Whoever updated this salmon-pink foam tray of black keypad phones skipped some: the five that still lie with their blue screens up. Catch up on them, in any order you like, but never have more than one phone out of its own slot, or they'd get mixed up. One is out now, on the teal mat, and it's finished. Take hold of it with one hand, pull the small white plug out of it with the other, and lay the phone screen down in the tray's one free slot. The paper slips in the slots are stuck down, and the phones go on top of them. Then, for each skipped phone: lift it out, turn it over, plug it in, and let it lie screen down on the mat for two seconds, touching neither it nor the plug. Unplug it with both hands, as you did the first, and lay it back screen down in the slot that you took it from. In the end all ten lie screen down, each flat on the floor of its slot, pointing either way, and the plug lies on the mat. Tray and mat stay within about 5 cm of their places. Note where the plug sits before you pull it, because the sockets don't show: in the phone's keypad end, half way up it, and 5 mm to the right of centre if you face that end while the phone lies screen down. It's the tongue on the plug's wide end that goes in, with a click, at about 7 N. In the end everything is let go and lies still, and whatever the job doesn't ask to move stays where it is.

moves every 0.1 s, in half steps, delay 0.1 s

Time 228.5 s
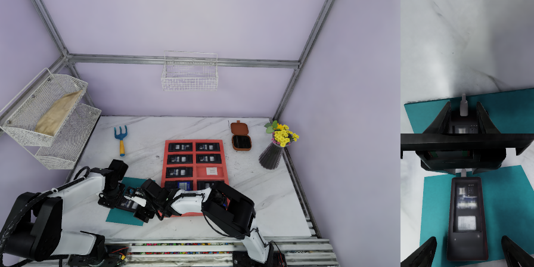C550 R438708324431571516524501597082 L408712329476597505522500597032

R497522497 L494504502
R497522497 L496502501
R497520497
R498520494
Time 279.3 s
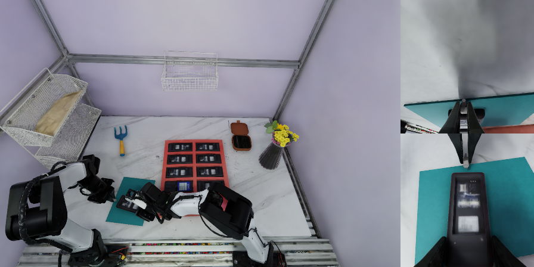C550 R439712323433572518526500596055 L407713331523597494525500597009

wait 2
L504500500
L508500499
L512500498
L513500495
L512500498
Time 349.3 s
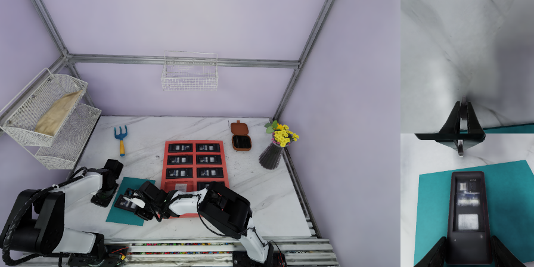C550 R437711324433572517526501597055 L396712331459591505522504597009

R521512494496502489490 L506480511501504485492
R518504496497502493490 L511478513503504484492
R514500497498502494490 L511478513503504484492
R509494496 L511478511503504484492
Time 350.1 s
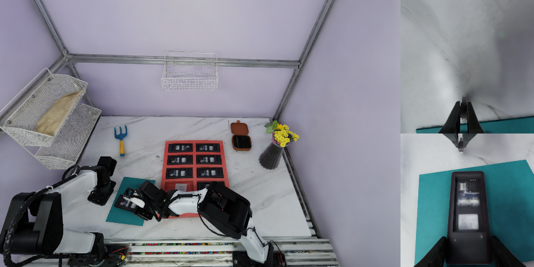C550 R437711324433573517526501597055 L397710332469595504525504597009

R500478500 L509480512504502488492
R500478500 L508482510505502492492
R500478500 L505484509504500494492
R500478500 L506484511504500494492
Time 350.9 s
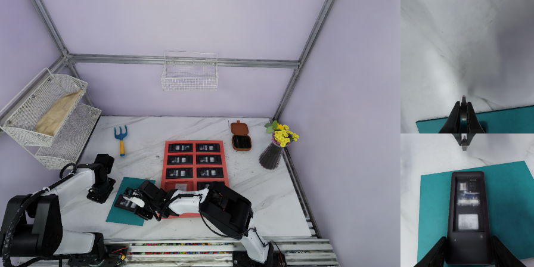C550 R438709324433573517526501597055 L398708333474597505526502597009

R498496501
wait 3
R500490500
R500478500
R500464500
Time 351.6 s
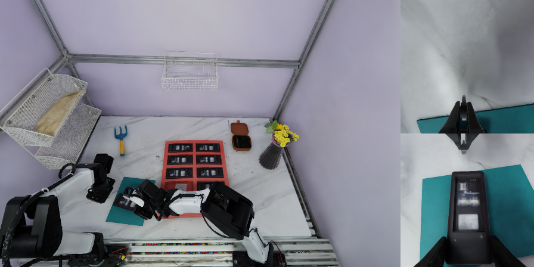C550 R437708324433572518527501596055 L398708333475597505526502597009

R498450501
R503446501
R510450503500498500490
R536464510499494496490 L513502506
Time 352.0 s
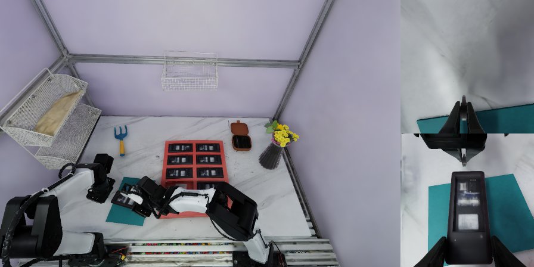C550 R437701324432571518527500596055 L398708333475597505526502597009

R557474521498490494490 L527504509
R577486529497486493490 L537506512
R597502536496484491490 L539508513
R600518528496480489490 L536510510
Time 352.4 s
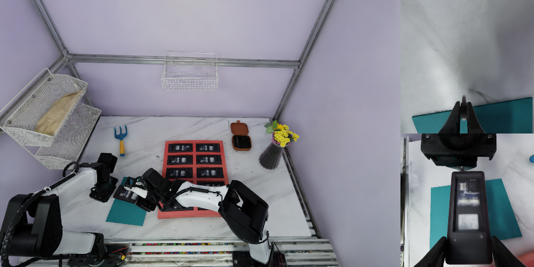C550 R443693328431571517525500597055 L401708334475597506528501596009

R599524518496476489490 L535510508
R595522513496474489490 L535510508501496502492
R594516512495474491490 L535510508
R570514504495478493490 L524508506
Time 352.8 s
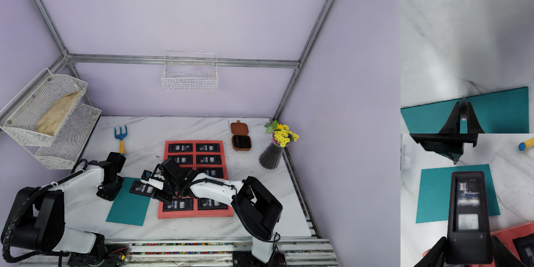C550 R458693335434573514519499598055 L407709336476597506528501596009

R571516501495478493490 L522506509
R575518501493476492490 L525506510
R589520505493476492490 L532508511
R574520504492482495490 L524508506
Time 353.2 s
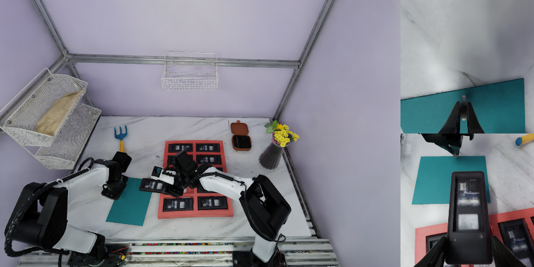C550 R468692340434575510512498599055 L411709338476597507528500596009

R575518500492480495490 L521510505
R576518497492476495490 L523510504
R583518499489476493490 L526512505
R583518505492478495490 L523514504
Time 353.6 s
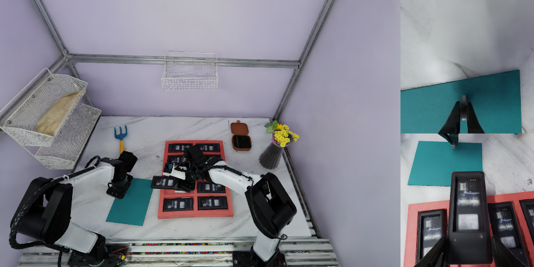C550 R479693344436577506507498600055 L416710339476597507528500596009

R572516503492478497490 L519516504
R545522494494480500490 L511518502
R525530486492482501490 L508518503
R510540481490486502490 L503514503
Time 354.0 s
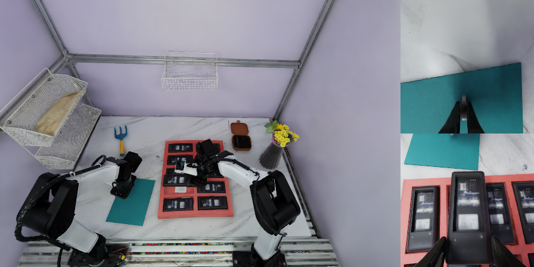C550 R490694348438579504501496600055 L418712339476597506527501596009

R507546480487490500490 L503512501
R507548480485494501490 L502510499499500503524
R510544481485496499490 L501510497499500503524
R509540479485496499490 L500510496497500503518
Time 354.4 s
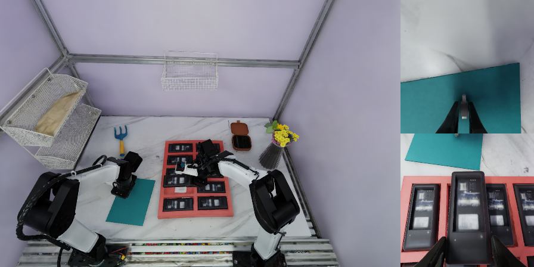C550 R490695348438578503498495600055 L419712340476597507527500596022

R508538482485496499490 L500508496
R508538482485496499490 L499506496
R508536482485496499490 L497502499
R509532484487498500490
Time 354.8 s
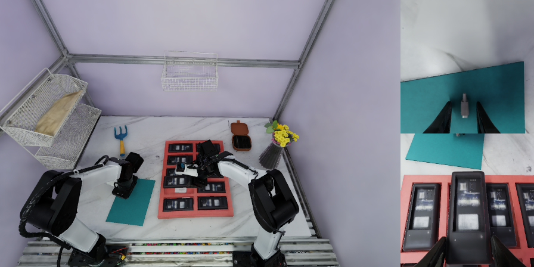C550 R490696347438578501497497600055 L419713340475597506527501596031

R506518487492498501490
R503506492 L499488498497500493500
L501476497496500482500
L503466497493500475500
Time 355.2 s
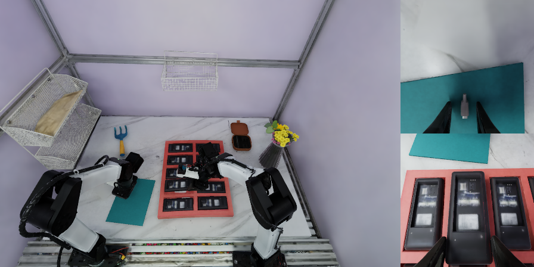C550 R491700346438578497496501600055 L419713340475597505526501596031

L506458498493502471500
L510458498496504472500
L512466493495506474500
L514470491493506477500
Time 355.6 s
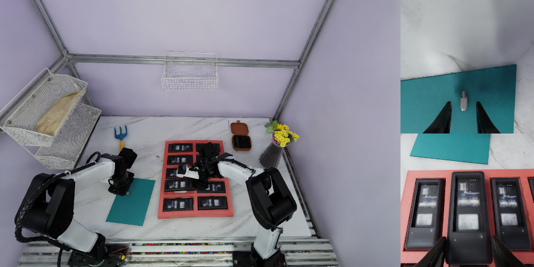C550 R491699346437578497496501600055 L418709340485599503525501597031

L512468493493504477500
L511466496496504478500
L509464496498504477500
L511470494497504482500
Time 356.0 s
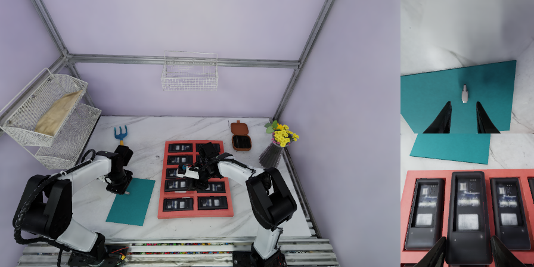C550 R491699346437578497496501600055 L418707340492600500525502597031

L511476496499504485500
L511480496500504487500
L507484497500504489500
L506484500501502491500
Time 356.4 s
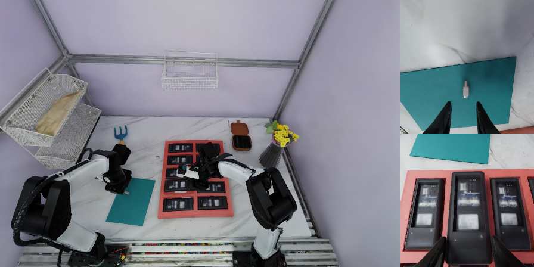C550 R491700346437578497496501600055 L419706339496600498526503597031

L506484500503502492500
L507484502504502494500
L504488500
L502496499
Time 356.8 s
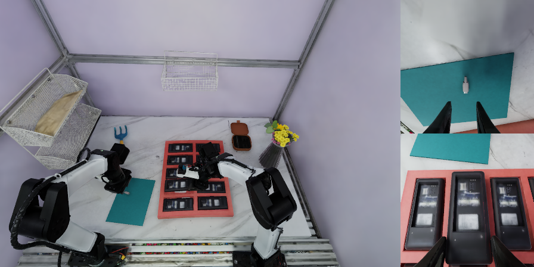C550 R491700346437578497496501600055 L420704339499600499527501596031

hold
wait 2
R500506500
R500512500499500498490
R500514500
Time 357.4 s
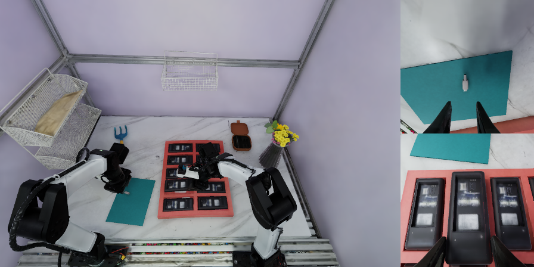C550 R491700345437578496496501600055 L420703339500600500527501596031

R498518501500500496490
R499518503
R497516503
R497510503
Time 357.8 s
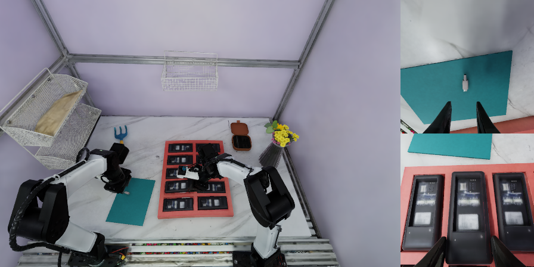C550 R491702345439579495496503600055 L420703339500600500527501596031

R497506503
R497502503
R496502501
R496502501
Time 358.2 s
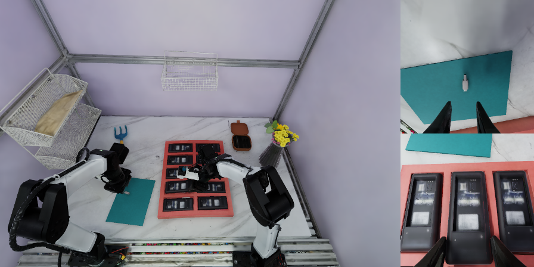C550 R491703345439579495496503600055 L420703339500600500527501596031

R496502501
hold
hold
hold
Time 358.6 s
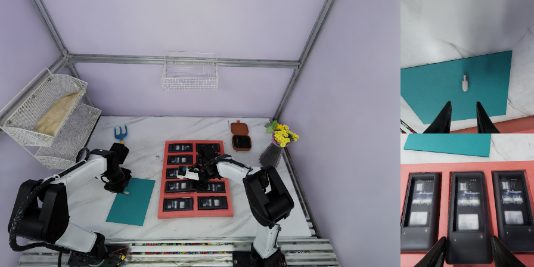C550 R491703346439579496496502600055 L420703339500600500527500596031

hold
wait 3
R495504498
R493508498
R487508499
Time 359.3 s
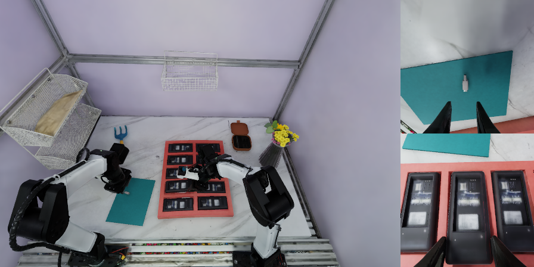C550 R491704346439579497496501600055 L420703339500600500527500596031

R480508499
R485508499499500503490
R490506502500502506490
R493510503500500511490
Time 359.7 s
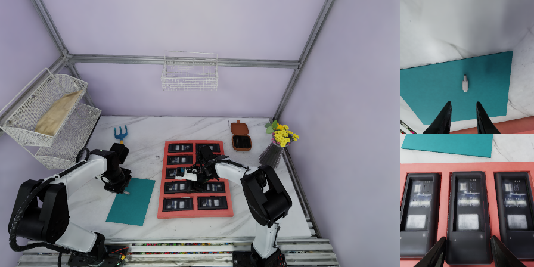C550 R490705346439579497496501600055 L420703339499600500527501596031

R494514502499500513490
R500512500499500513490
R503512501498500511490
R504504500497500510490
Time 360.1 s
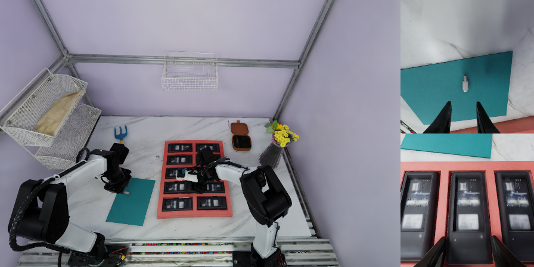C550 R489707346436577497496500600055 L420703339499600500527501596031

R506502500497500508490
R506502500498500505490
R504500500
hold
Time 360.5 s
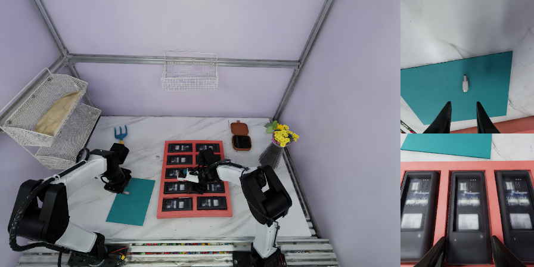C550 R490707346434575497496500600055 L420703339499600500527501596031

hold
hold
hold
hold
hold
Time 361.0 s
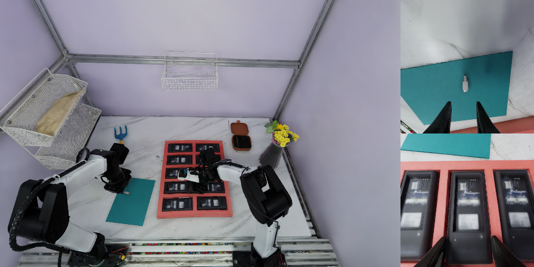C550 R490707346433575497496500600055 L420703339499600500527501596031

hold
hold
R501500497498500501514 L496486501497500499540
R501500497498500501514 L490472502497500499540
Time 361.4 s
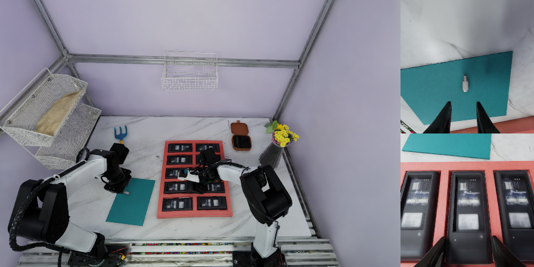C550 R490707346433574497496501600055 L420703339499600500527501596041

R501500497498500501511 L485456501500500500540
L484444504500502500524
R502494499 L484436502502502499514
R500484500 L483432500
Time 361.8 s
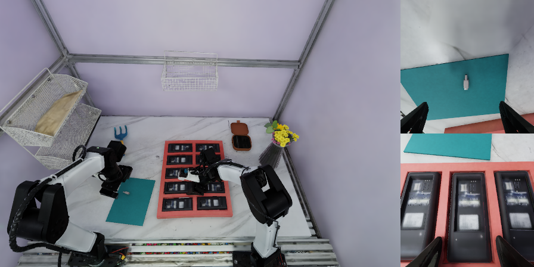C550 R490707346432574496496501600067 L418699340499600499526502597093

R500474500 L484434497
R499462503 L485438495
R503448503 L489456493
R506436504 L493470492
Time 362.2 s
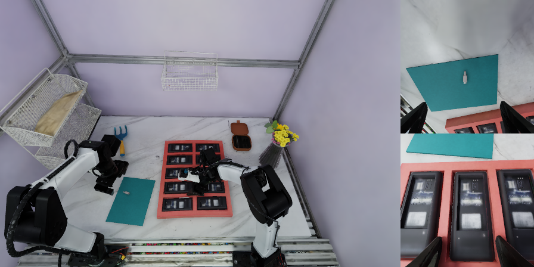C550 R491707345433574494496504600067 L415692341499600500526501597094

R516420503507500502528 L497480493
R523410500510500503528 L499482498
R530410495510500503515 L498482501
R531418492508498503500 L499482503
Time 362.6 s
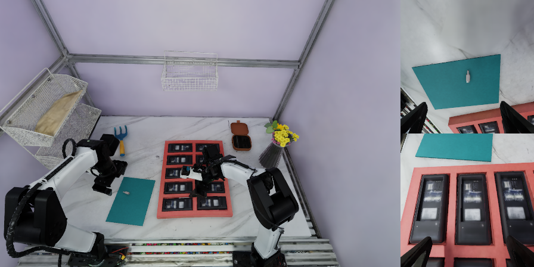C550 R494700344434575494497504600094 L415691340499600498526502596094

R529430491508498503500 L499484503
R521442492505498502500 L501488502
R514448492507498502500 L501496502
R511450496508498503500
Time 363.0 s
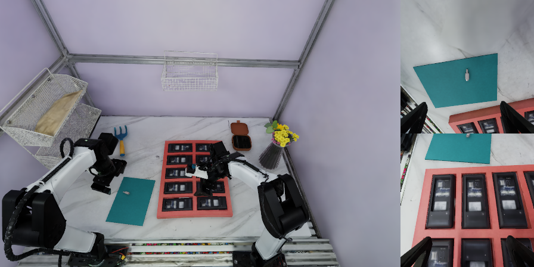C550 R499693342434575495497504600094 L415688340499600499527501596094

R510450498508498503500
R510452503510498503500
R507452502510498503500
R507452502510498505500
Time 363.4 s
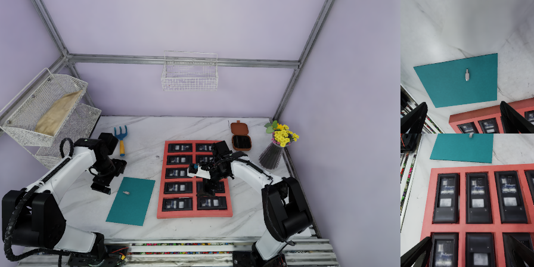C550 R501691340434575494496505600094 L415688340499600499527501596094

R507452502510500505500
R504456505510500505500
R500460506510500505500
R498466507508500503500
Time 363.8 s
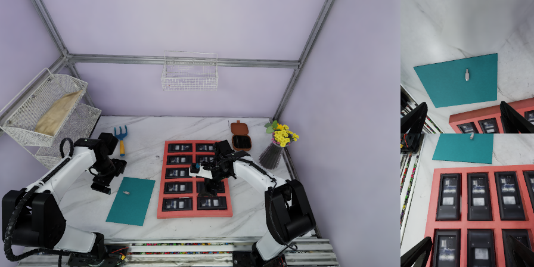C550 R503689340434575494496505600094 L415688340499600499527501596094

R497466508510500503500
R497466510510500505500
R497466510510500505500
R497470508510500503500
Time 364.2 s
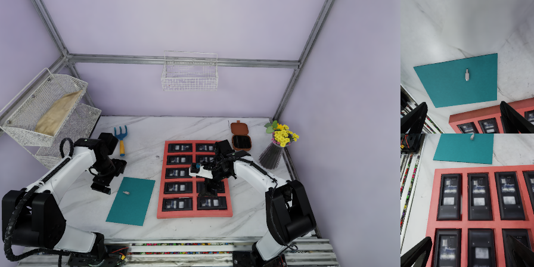C550 R503688340434575494496504600094 L415688340499600500527501596094

R498480505505500502500
R499494503
hold
R499504498
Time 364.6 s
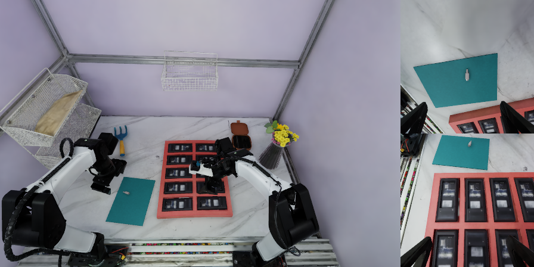C550 R502684341433574497496501600094 L415688340499600500527501596094

R500504500
R500504500
R500504500
hold
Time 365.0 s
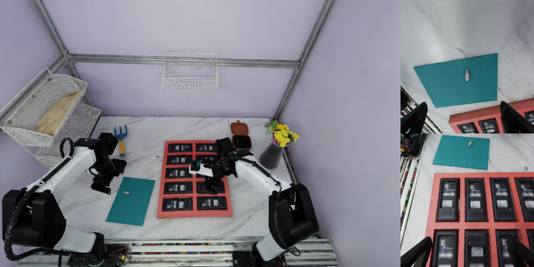C550 R502684341433574497496501600094 L415688340499600499527501596094

hold
hold
hold
hold
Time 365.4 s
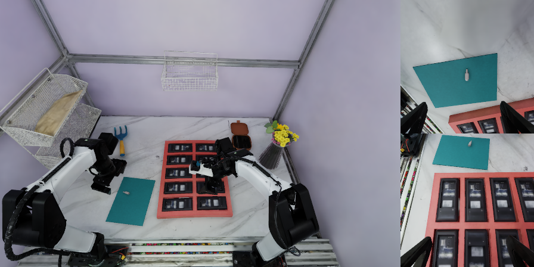C550 R502684341433574497496501600094 L415689340499600499527501596094

hold
hold
hold
hold
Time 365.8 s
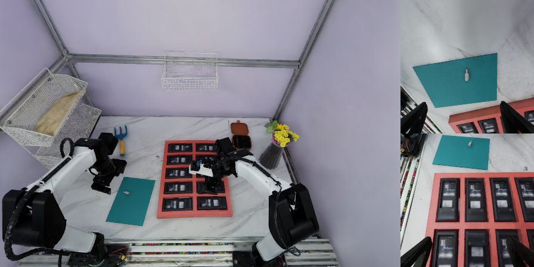C550 R502684341433574497496501600094 L415689340499600499527501596094

hold
hold
hold
hold
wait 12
done
